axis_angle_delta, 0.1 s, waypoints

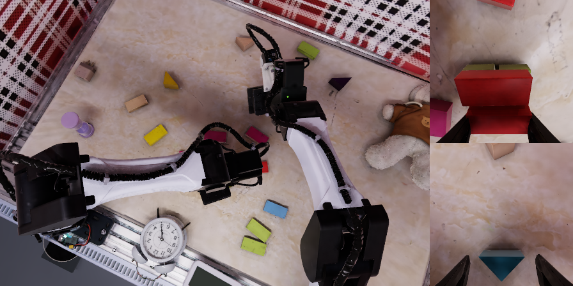R 501 -8 56, 45 33 -83, 58 -81 -1, 73. L 224 26 37, -1 1 -100, -72 -69 -1, 60. Camera 162 -9 766, 21 9 -97, 42 -91 1

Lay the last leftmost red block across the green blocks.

right position: 0.0 0.0 0.1; rotation: 0.84 -0.14 0.52 0.4; gripper: 7.4
left position: 0.7 -0.1 0.0; rotation: -0.25 -0.23 0.94 1.8; gripper: 4.9
